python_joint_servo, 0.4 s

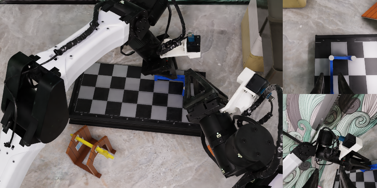R joints 42 75 15 66 22 52, 303 -109 231, 93 35 10, 28 -52 -80, 34. L joints -34 146 134 -60 30 56, 414 -82 88, -5 -57 -82, -100 10 -1, 22. Camera -24 -11 731, 50 1 -87, 1 -100 -1
right.servo_j([0.738, 1.317, 0.266, 1.150, 0.391, 0.909])
right.gripper.move(0.034)
left.servo_j([-0.597, 2.540, 2.336, -1.047, 0.518, 0.981])
left.gripper.move(0.022)

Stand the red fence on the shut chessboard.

left.servo_j([-0.540, 2.254, 2.054, -1.083, 0.487, 1.006])
